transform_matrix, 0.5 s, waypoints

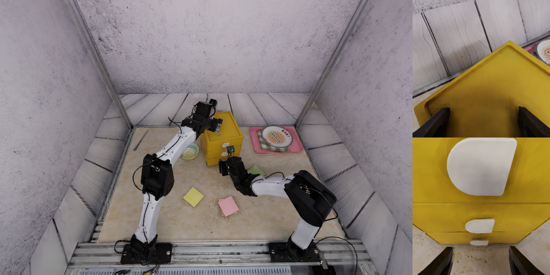R 399 -53 114, 88 18 -44, 20 -98 1, 63. L 564 19 236, 74 -37 -56, -45 -89 -1, 78. Camera -124 61 884, 66 -1 -75, -1 -100 0
right matrix: 0.425 0.204 0.882 0.399 0.100 -0.979 0.178 -0.053 0.900 0.013 -0.436 0.114; gripper: 0.063
left matrix: 0.493 -0.451 0.744 0.564 -0.256 -0.893 -0.371 0.019 0.832 -0.007 -0.555 0.236; gripper: 0.078

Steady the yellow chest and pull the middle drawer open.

right matrix: 0.400 0.229 0.887 0.435 0.103 -0.973 0.205 -0.040 0.911 0.009 -0.413 0.114; gripper: 0.056
left matrix: 0.467 -0.452 0.760 0.566 -0.235 -0.892 -0.385 0.018 0.852 0.001 -0.523 0.218; gripper: 0.077
